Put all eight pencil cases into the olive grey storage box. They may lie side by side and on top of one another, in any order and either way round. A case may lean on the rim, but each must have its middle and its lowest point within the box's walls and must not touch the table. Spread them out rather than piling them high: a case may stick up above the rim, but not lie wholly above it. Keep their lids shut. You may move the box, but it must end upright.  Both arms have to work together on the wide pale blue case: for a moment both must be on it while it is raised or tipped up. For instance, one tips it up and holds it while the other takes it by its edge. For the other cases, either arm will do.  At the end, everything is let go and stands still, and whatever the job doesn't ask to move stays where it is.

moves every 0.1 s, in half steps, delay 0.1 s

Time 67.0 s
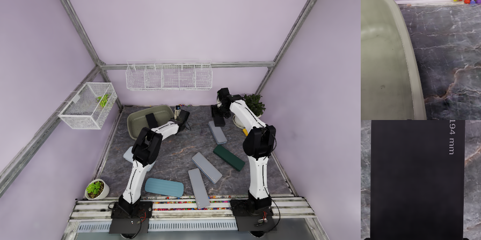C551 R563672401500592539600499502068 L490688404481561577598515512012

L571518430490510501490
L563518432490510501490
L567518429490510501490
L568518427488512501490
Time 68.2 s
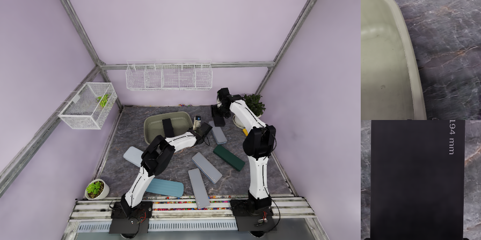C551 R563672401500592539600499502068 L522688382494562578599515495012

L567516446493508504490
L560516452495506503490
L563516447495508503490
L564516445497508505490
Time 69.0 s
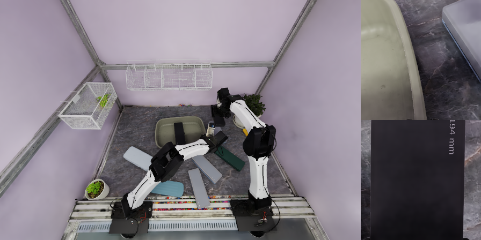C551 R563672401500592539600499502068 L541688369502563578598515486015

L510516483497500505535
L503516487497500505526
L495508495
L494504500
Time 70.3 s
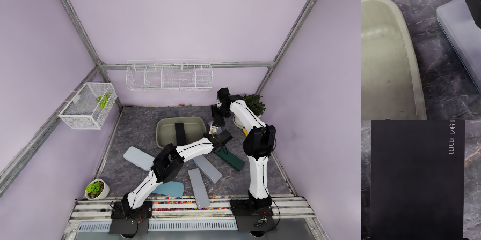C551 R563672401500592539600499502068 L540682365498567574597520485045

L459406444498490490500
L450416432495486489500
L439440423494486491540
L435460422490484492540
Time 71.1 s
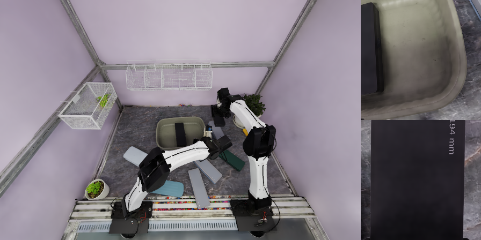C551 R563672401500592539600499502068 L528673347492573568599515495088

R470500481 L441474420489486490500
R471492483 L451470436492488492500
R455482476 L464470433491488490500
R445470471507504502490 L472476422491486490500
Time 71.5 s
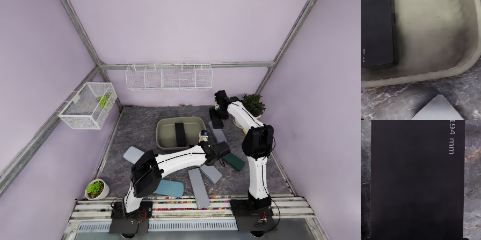C551 R559677398501594535600498504068 L522672337491576564599512500088

R437464464509506502490 L472484406488486493500
R449454470511506503490 L474482422490488494500
R447448470511506503490 L476480423490486494500
R447450470511508503490 L480480421490484492500
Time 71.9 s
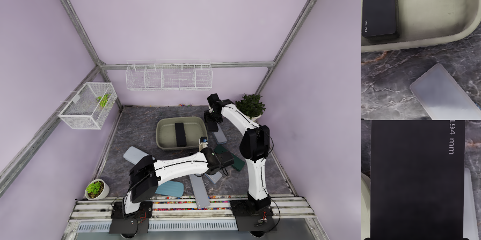C551 R549678393500594534600498505068 L522672324490580560599509504088

R439454462511508503490 L486480411488482493500
R448460464509506502490 L489476424490486492500
R445460462509506502490 L492474426490486492500
R446458464509508502490 L491480424490484492500
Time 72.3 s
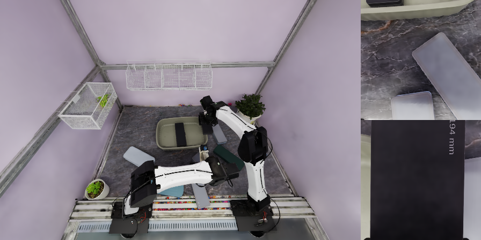C551 R538677387501594535600498505068 L523672311489583554599506510088

R440458457509510502490 L492484413488482493500
R451458463509508502490 L491486430491486496500
R457460461507508502490 L486512437489486497500
R469460467507508502490 L483532449487486499500
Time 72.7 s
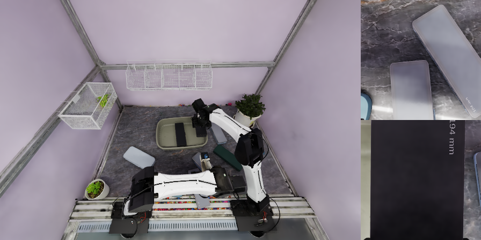C551 R528677382500593536600498505068 L524670300491586551599502515088

R471460468506508500490 L482544453488486501500
R477460473506508500490 L484540461490490502500
R488460478506506500490 L488540468492492500500
R499458490506506500490 L487538481494492500500
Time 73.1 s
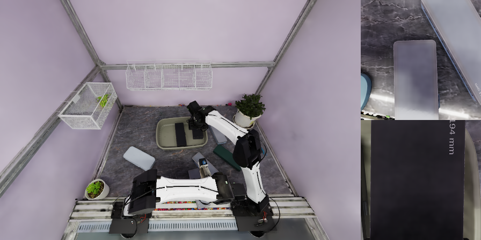C551 R523677379501593536600498504068 L523676294489588546598502521088

R507458496506506500490 L486536487494494500500
R510458498506506500490 L489528488496496499500
R508458498507506502490 L489524488
R506458499507506502490 L489522490496498501500
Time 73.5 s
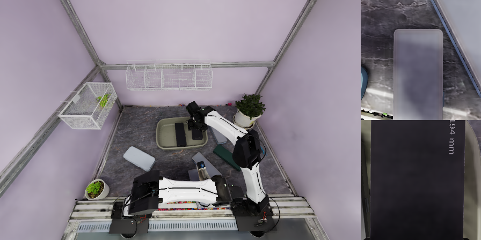C551 R524677378502593536600497503068 L523681293489589544597501524088

R504460499507504502490 L487520491
R502466500507502502490 L487520491496498501500
R502478500 L485518491
R500496498 L486512493
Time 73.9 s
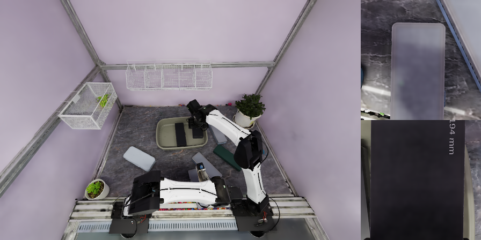C551 R524671378501592540600499501068 L522684292489590542597500525088

R500508498 L488506493
R498512499 L486504495
R498512499 L486504495
R498510499 L486502495
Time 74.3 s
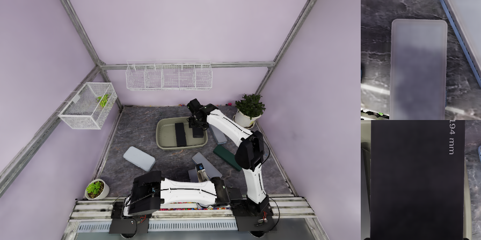C551 R524671378501592540600499501068 L522685292489590542597500525088

R498510499 L491498498
R498510499 L493496498
R498510499 L496494499
R500510500 L496492501
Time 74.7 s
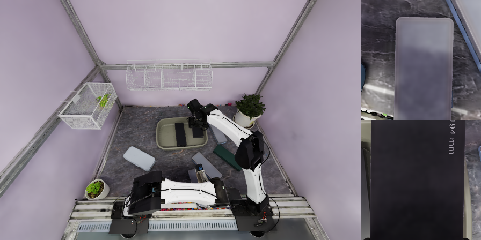C551 R524671378501592540600499501068 L521686291488590542597502525088

R500510500 L498492500
R500510500 L498492500
R500510500 L498492500
R500510500 L500494500
R500508500 L500494500
R500508500 L502496500
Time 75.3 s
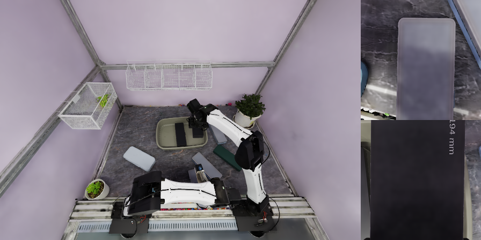C551 R524671378501592540600499501068 L521685291488590542597502525088

R500508500 L502498500
R500508500 L500500500
R500506500
hold
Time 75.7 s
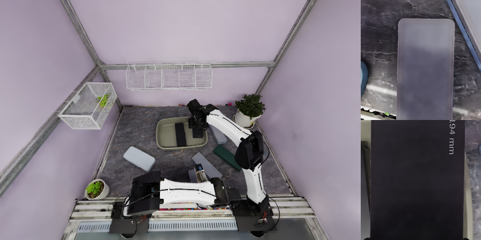C551 R524672378501592539600498501068 L521685291488590542597501525088

hold
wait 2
R494530500500496500490 L502516500
R487558499500494500490 L504534499
R485568498500492500490 L506540499
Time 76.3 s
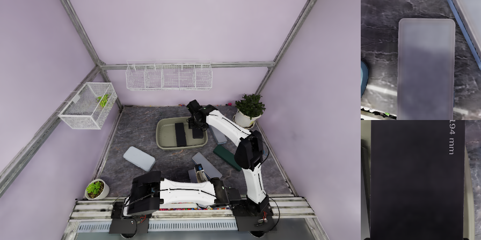C551 R525677377502593538600497502068 L520686291487590542597502525088

R478566503505490503490 L512550497500502498500
R474566511508490506490 L514556499
R474560511508490508490 L514560499
R477548514508494508490 L512562499
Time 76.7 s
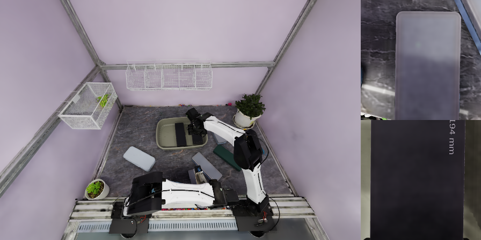C551 R524690375502593536600495505068 L520690291489590542597500525088

R479534516508496508490 L510566499
R481524515508496506490 L508564500
R484522510505496505490 L508560500
R487520507505496503490 L508552500
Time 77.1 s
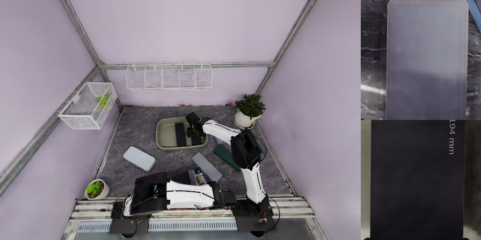C551 R523696377500593538600497506068 L521697291489590542597500524088

R489518505 L506548500
R490512502503498503514 L504540501499502504460
R494508500500498502513 L502534500499502504460
R495508497498498500512 L500530500499502504460
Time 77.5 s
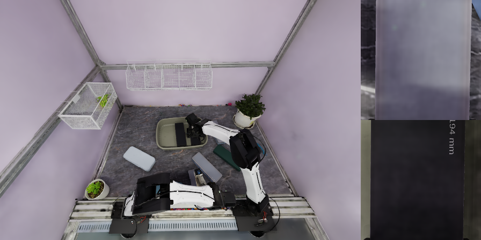C551 R522697378499592540600498506079 L522699291490590542597499524068

R493504498 L500530500499502504460
R493504498 L500530500499502504460
R494502500 L500530500499502504460
R496462499 L500506500
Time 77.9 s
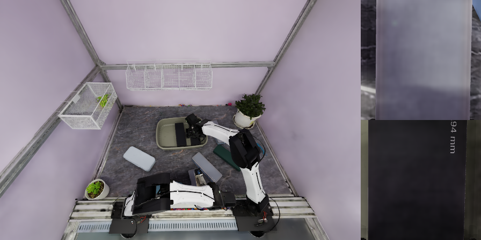C551 R522698377499592539600498507079 L522699291490590542597499524068

R496422499 L500484500
R501380487502496501500 L495442505
R506352474502494501500 L490402509
R521352435504482501510 L472374530500504502490
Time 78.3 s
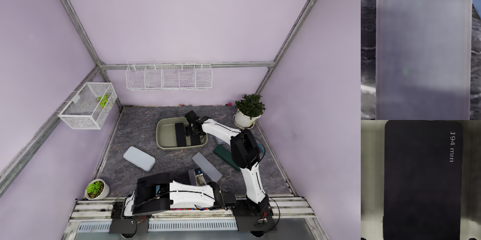C551 R521687376498592539600498509082 L521693291489590541597502522068

R527354411509472502510 L451360550
R534392397511468503506 L427390564502504501490
R532432397509468502500 L423424571
R526464409509470502500 L424454567501506506490
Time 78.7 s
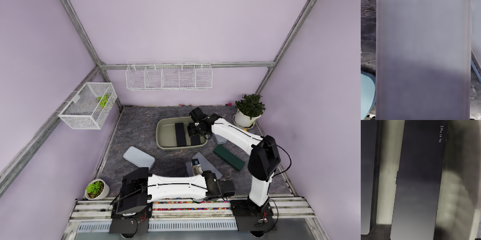C551 R526672360492591541597498523089 L513676299492591541598499522068

R512476443507478502500 L444478547502508508490
R509478446510478506500 L446486549501508506490
R509476444515478509500 L448488554502508501490
R518482425515474509500 L438488565502506500490
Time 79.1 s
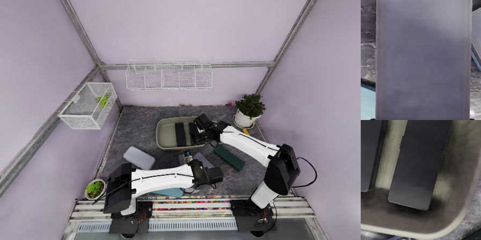C551 R529674351489591540594497533089 L504676305489591540598504519068

R509474446513480509500 L458486556503504495490
R506476451515480511500 L467486556503508495490
R506488449513478511500 L470492561503508495490
R515504428513474509500 L460494572503508495490
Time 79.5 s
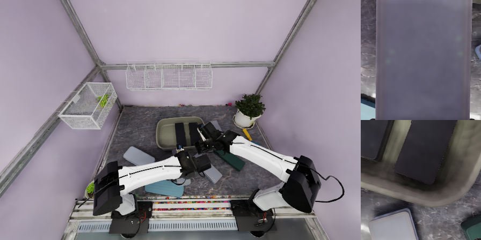C551 R533675338482589541590497544089 L494675315489591540598504519068

R510494448511480510500 L469492564505506495490
R505496453513480511500 L477490566505508495490
R503504454514480513500 L481490571504510493490
R509518438511476512500 L474492583504508493490
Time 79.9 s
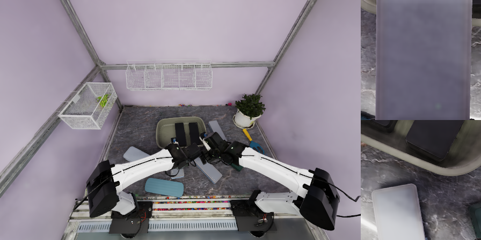C551 R535678330477588541585498552089 L488675323489591539598505517068

R505508453511480512500 L478490569505506495490
R500502467511482512500 L485488570507510494490
R497504472511484512500 L489488577505510495490
R501514465511482512500 L484488593506510492490
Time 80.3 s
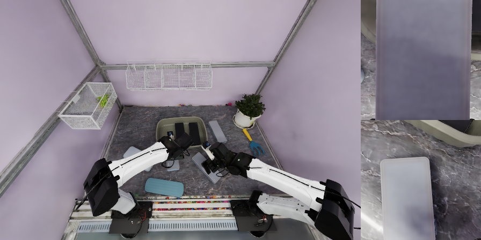C551 R537682322471587541580498560089 L482675333490592539599505515068

R499508473509486510500 L490488581507506494490
R495494489509490510500 L499488587507508494490
R488482503509496510500 L503486592507508494490
R489482505506498509500 L498486608508508492490
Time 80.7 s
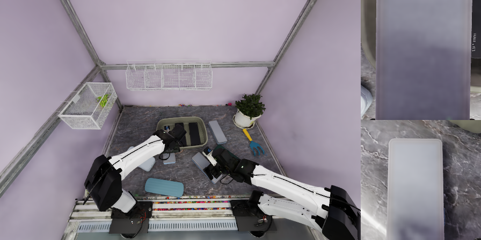C551 R538685318468586540576498564089 L477676345490592538599505513068

R492486502506498507500 L496486592509506494490
R494486501506498507500 L498486589509506494490
R494488501503498505500 L500486591509508494490
R496492501 L500486597509506494490
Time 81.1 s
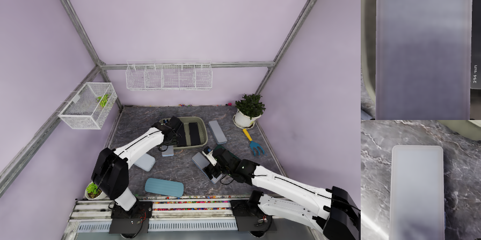C551 R537684318466584542576499565089 L475676354491592537599505511068

L494488592509504494490
L503488567509504494490
L506488558509504494490
L506486556509504494490
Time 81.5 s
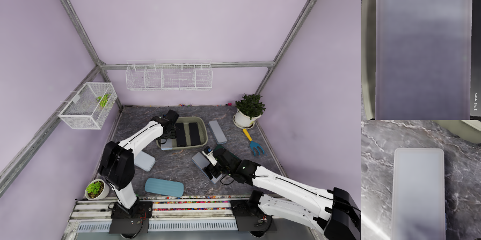C551 R537683318465584542576499565089 L473676362492592537599504510068

L503486559511502493490
L500488556509500494490
L500490549509500496490
L505488550509500496490
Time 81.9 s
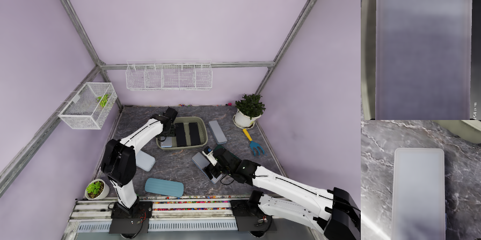C551 R537683318465584542576499565089 L473676367493592538600504508068

L502490547509500496490
L500488548509498494490
L499490544509498494490
L502488539509498496490
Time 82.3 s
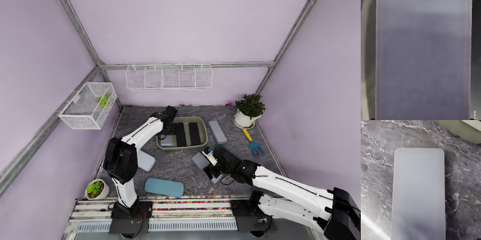C551 R537683318465584542576499565089 L472676369494592538600503508068

L504490534507498496490
L506488532509498496490
L505490530507498496490
L505490528507498496490
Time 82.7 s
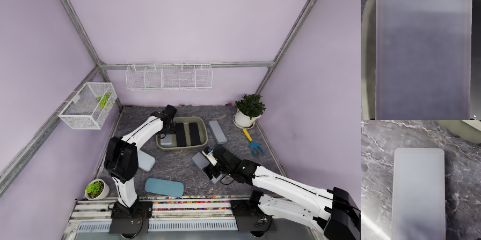C551 R537683318465584542576499565089 L472676370494592538600503508068

L505490528507498496490
L504492524507498496490
L502494518505500497490
L501496512
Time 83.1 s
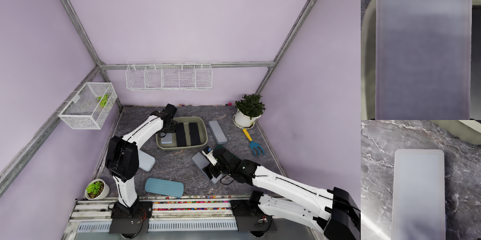C551 R537683318465584542576499565089 L473675372495592540600502508068

L502498508
L501498504
hold
hold
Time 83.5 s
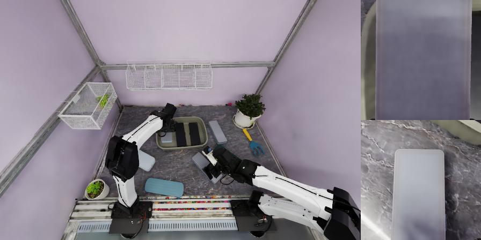C551 R537683318465584542576499565089 L473674373496591541600501508068

hold
R502520500 L500530502500496500490
R500538500 L500560502500494500490
R500544498 L500572500500492500490
R501556496 L496590493496492501490
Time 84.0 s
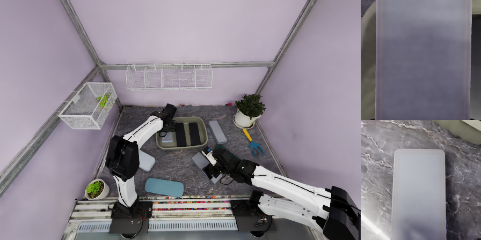C551 R537687318466585541576499565089 L473681374496591541600501509068

R500556500 L497592497498492500490
R496548501 L498576500502492501490
R496544501503502505500 L498564500502492501490
R495540503506502507500 L498552500504494501490
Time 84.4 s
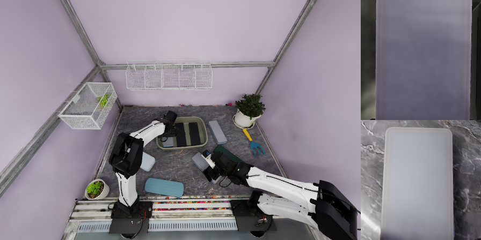C551 R538695318467585541576498565089 L474692374495592540599500511068

R495538503505502505500 L496544499502494501490
R496536501 L495542495
R494528501503500505500 L494538493
R496524501503500505500 L491536490
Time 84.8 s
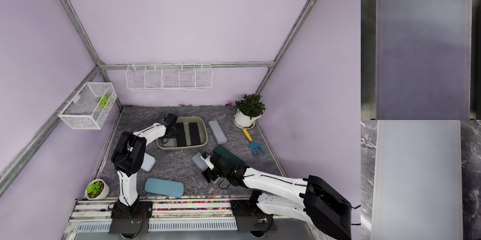C551 R537700318466585541576498566089 L474697375496591541599499511068

R498518499501500504460 L491528488499496504514
R499512496501502504460 L490522486499496504512
R501508496501502504460 L490518486499496504511
R503508495500502502460 L490518484497496505500
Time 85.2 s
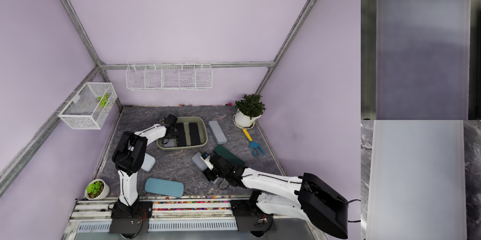C551 R537701319466584542576498566068 L474698376496590543599499511078

R503508495500502502460 L489518482495496505500
R503508495500502502460 L489518482495496505500
R504500483 L491486482495498505500
R507490469 L494450483
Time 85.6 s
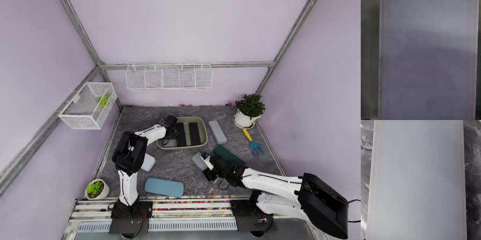C551 R536700318465583542575499566068 L473699374494591541599501513078

R507488463 L497430488
R511454470498506499490 L502394475502502500500
R517426479499512496490 L504366460506506499500
R516404490499518496490 L506378449505516497500
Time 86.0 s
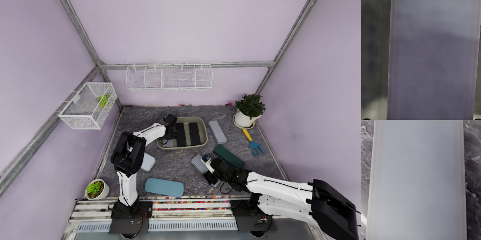C551 R536693313463583542575501566068 L472689370493592540599502512078

R514396497501520496490 L508402449503526497500
R520410497498522492490 L506436451502534500500
R526422496495524489490 L507464438496542501511
R526420497495524489490 L510474427494548501511
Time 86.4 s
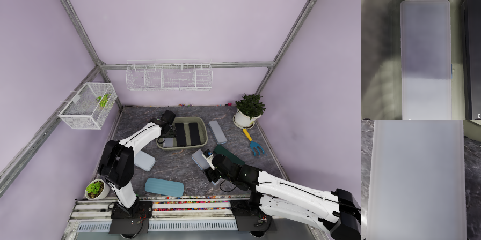C551 R535679313465582545580501560068 L472679365498590543600502502083

R523434500498520490490 L514470441496544499506
R508454523498520492490 L517466438499548496500
R495478545498520490490 L518468432501552496500
R477488566498522490490 L516476426499554496500
